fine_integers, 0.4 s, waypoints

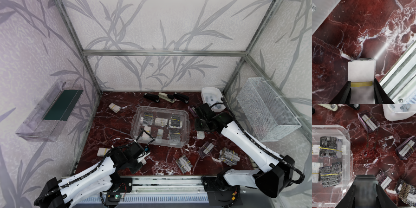R 278 -200 187, 46 -7 -88, -14 -99 0, 31. L 102 176 49, 17 -24 -96, -80 -60 0, 40. Camera -120 76 883, 63 -1 -77, -1 -100 1
27800,-20008,18732,30087,-2081,7492,3140,10204,17597,4896,26649,-13344,3967,4017

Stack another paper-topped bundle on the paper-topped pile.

27868,-19931,18734,30126,-2036,7335,2276,9987,17813,5383,26667,-13387,3857,0
